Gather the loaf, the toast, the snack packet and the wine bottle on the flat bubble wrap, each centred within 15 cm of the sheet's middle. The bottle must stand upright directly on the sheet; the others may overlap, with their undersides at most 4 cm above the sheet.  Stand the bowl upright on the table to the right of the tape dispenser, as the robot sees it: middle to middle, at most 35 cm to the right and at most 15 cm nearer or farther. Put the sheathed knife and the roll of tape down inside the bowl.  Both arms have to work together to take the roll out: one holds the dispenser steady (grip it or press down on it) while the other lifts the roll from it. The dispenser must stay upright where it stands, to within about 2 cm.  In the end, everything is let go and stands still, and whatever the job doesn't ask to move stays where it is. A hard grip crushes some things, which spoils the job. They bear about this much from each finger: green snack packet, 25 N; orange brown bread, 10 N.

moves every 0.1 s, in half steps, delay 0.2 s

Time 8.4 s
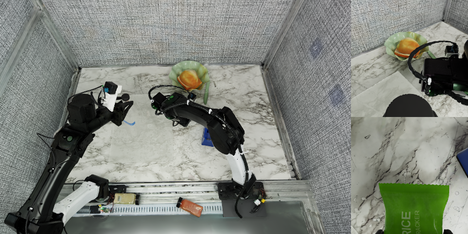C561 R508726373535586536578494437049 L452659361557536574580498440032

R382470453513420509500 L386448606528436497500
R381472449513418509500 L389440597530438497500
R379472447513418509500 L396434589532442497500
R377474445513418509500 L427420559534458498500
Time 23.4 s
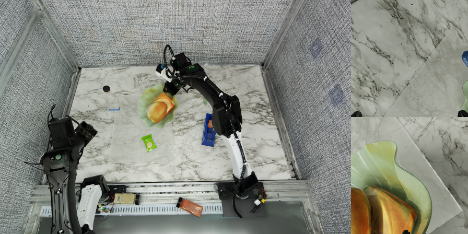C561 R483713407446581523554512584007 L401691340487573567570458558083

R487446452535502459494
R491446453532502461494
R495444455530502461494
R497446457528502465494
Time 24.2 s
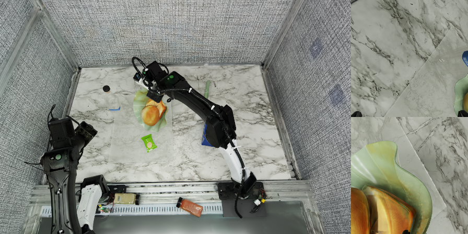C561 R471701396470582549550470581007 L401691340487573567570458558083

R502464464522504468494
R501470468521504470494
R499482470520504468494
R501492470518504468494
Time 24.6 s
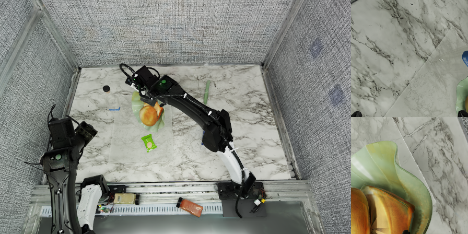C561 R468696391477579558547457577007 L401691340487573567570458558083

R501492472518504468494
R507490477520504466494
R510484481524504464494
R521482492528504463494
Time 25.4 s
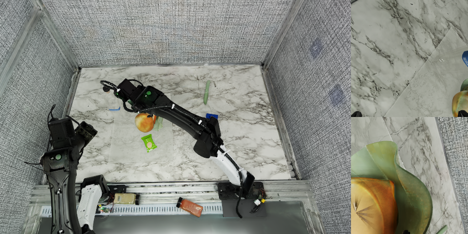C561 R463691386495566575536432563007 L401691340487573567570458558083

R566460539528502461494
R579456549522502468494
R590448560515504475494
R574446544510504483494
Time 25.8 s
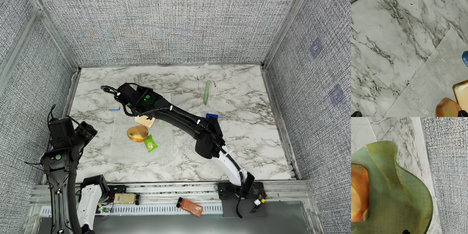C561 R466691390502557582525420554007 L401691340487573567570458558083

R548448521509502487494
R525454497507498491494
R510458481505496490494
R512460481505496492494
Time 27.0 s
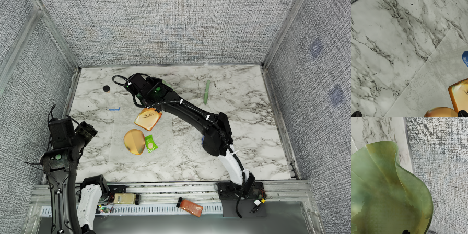C561 R477684396509552585518415550007 L401691340487573567570458558083

R494506503
R496514504
R496516504
R496516504
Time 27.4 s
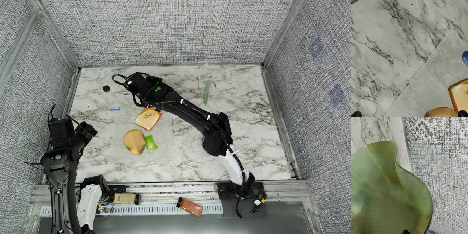C561 R477682396509551585519415549007 L401691340487573567570458558083

R496514504
R496510502
R498504502
hold
hold
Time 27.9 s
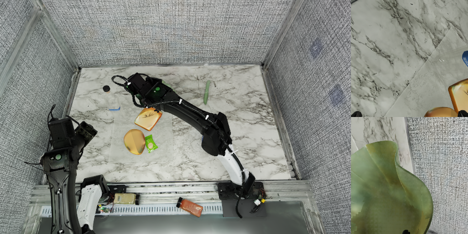C561 R477684397510552585518415550007 L401691340487573567570458558083

hold
R523490527491500511494
R549486551482498522494
R582480581468498535494
R610480598455500543494
R611490574448500551494
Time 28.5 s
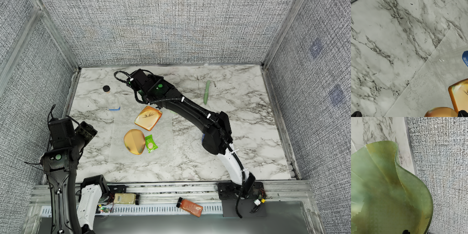C561 R478683399507554584521417552007 L401691340487573567570458558083

R595518536442498556494
R574562488434498555494
R548576461433498559494
R546570445441506564494
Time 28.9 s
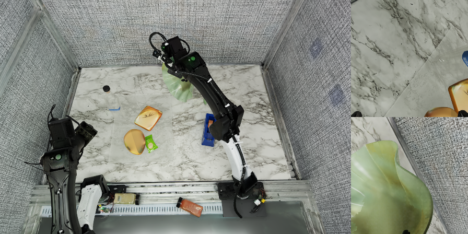C561 R504677419497568573548437561007 L401691340487573567570458558083

R555536437452514569494
R572490443474528576494
R583464461490540577494
R594464470502548575494
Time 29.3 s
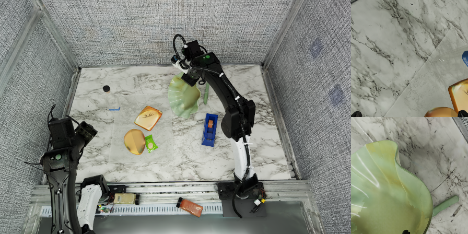C561 R517696412485587546566474571007 L401691340487573567570458558083

R597472478509554569494
R600478483515558564494
R604476487520560558494
R606474487524562555494
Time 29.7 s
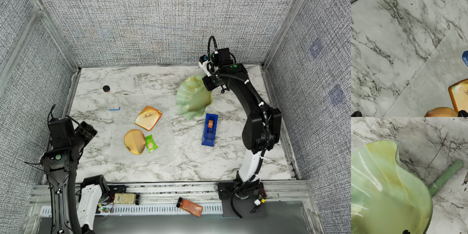C561 R537698405476583550588498547007 L401691340487573567570458558083

R608476483527562551494
R607484475529564549494
R606492467529564549494
R603500459529564547494
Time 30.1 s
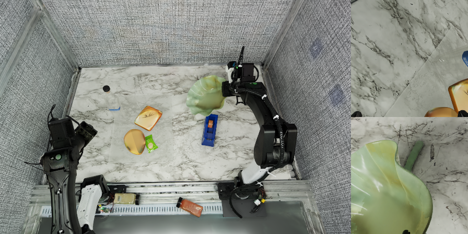C561 R556701401480576562598513516007 L401691340487573567570458558083

R605504455529564545494
R604510447530564543494
R605516441530566541494
R604522435530566539494
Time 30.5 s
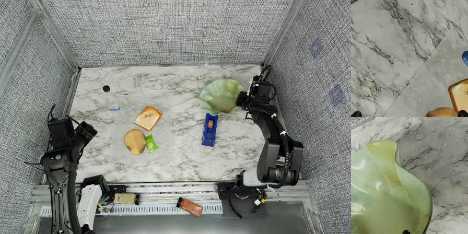C561 R575707392493568573593531480007 L401691340487573567570458558083

R604524433530566537494
R595530440531560533494
R584532447529552529494
R551536473526532519494
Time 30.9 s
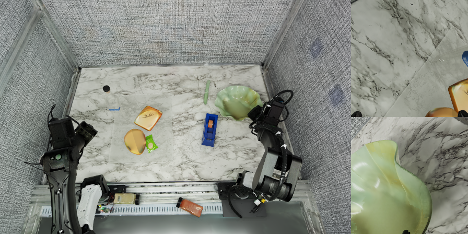C561 R595718377513563576568550447007 L401691340487573567570458558083

R525540497523516511494
R503538510518504504494
R497528512516498500494
R495508508514496498494
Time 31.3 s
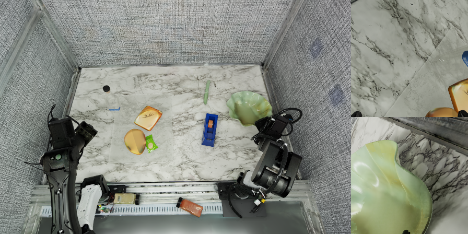C561 R604727371523561575550559437007 L401691340487573567570458558083

R492504501510496499494
R490502497506496501494
R488502495504496502494
R490502495
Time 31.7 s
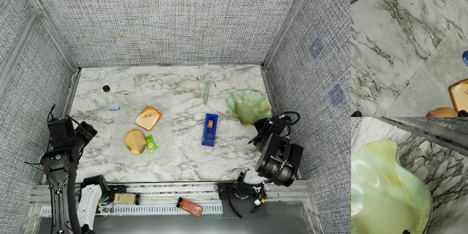C561 R605731373524557579550562440007 L401691340487573567570458558083

R490502495
R490502497
R490502497
R492500499
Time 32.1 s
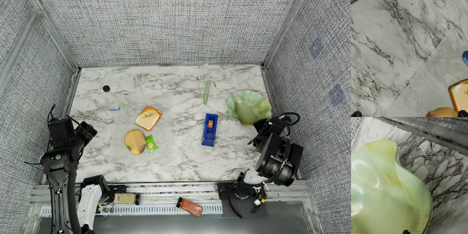C561 R605731373524556579551563441007 L401691340487573567570458558083

R494500499
R496500500
hold
hold
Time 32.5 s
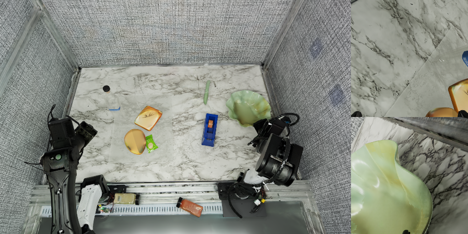C561 R604731372523555580551563442007 L401691340487573567570458558083

hold
hold
R500500498500500500538 L534504498502506504500
R500500498500500500538 L571510496503514508500
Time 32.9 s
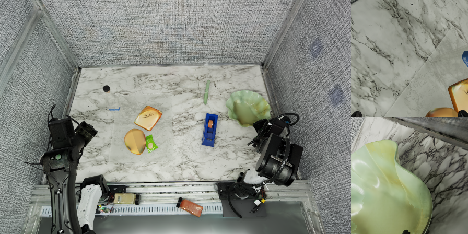C561 R604731373522555580551564442007 L401691340487573567570458558083

R493474475498500500526 L597516492507518513500
R483450450 L586520487507506513500
R476408457494498497500 L576522486508494517500
R473396475486494499500 L573522492510490519500
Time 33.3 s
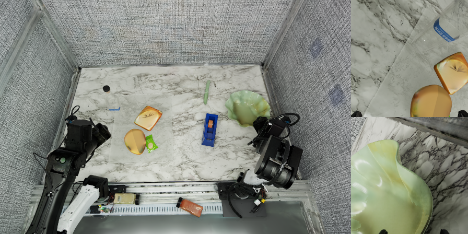C561 R603728371522554581551564443044 L419692340501571570582460540083

R437444523464482494500 L585524495514492522500
R401490562451472487500 L595520500520496520500
R377538581440466479500 L604512503522500518500
R387550580437470471500 L616504506525506515500
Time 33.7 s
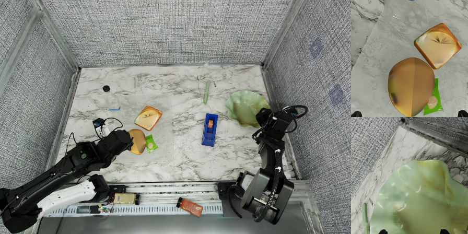C561 R596707373518551584558564449044 L440696337504571570591468528083

R401536584444472464500 L630494510527512511500
R404516592452470461500 L638492511527516509500
R404514592452468461500 L642490509525520509500
R402522588450466460500 L646494508523524512500
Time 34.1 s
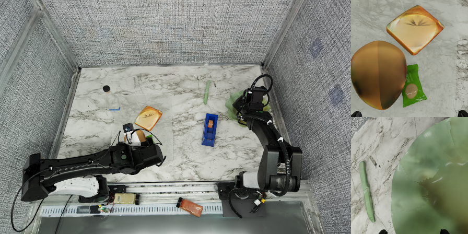C561 R575712387506571571573545449044 L459702336502569572596479518083

R399526584448464458505 L648496506523528514500
R397530579446462458505 L648498506522530518500
R411532563450464460500 L648500504522532520500
R425536546450468462500 L648502504522532522500
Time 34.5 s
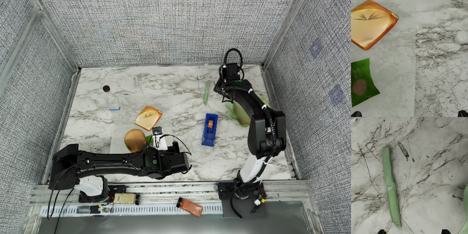C561 R555711407503582557588525459046 L485704335509564576598483502083

R469538507459478467500 L632500504520530522500
R500536482469488475500 L616500504518528522500
R522536460474496479500 L568494505516518518500
R521522474484498484500 L529492507513508513500
